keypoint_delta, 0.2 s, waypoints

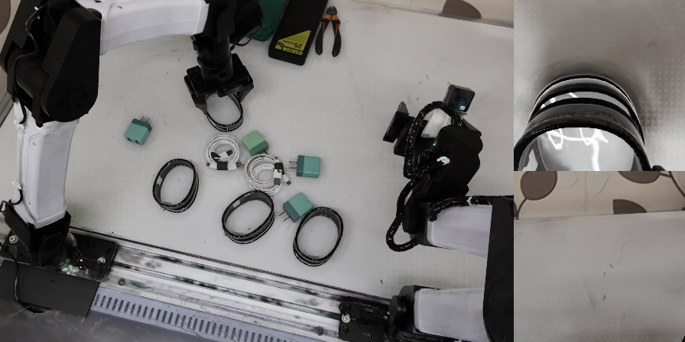R 307 591 389, 26 26 93, 96 3 -28, 93. L -75 661 469, 0 100 -1, 92 0 40, 71. Camera 698, 0 90 43, 100 0 0

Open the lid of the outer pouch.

L490495494512491507525506512
